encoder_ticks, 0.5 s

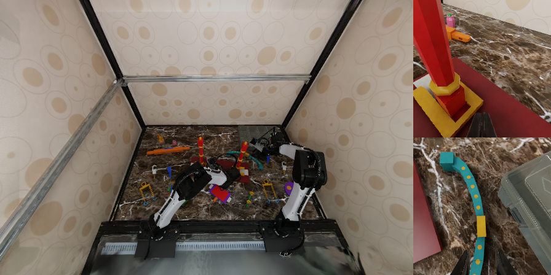R joints -5 112 70 -25 -34 -58, 433 -257 63, 39 52 -76, 84 -53 6, 25. L joints -56 130 78 -27 -70 -84, 358 41 42, 82 45 -35, 51 -86 8, 0. Camera -126 71 897, 65 -2 -76, -2 -100 0
1994,3321,2848,1760,1666,1387,25,1413,3531,2940,1740,1253,1091,0

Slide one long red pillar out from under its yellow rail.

1994,3321,2848,1760,1666,1387,26,1412,3537,2943,1689,1228,1090,0
